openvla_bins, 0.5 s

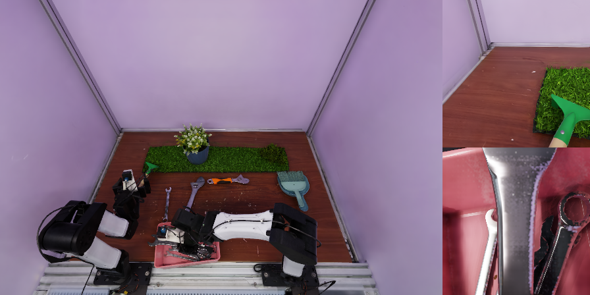R -150 364 767, -50 59 64, 4 -72 69, 19. L -388 138 901, -27 -63 72, 96 -13 25, 93. Camera 886, -1 -65 -76

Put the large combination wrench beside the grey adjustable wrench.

122 87 96 123 176 109 0 128 128 128 128 128 128 255
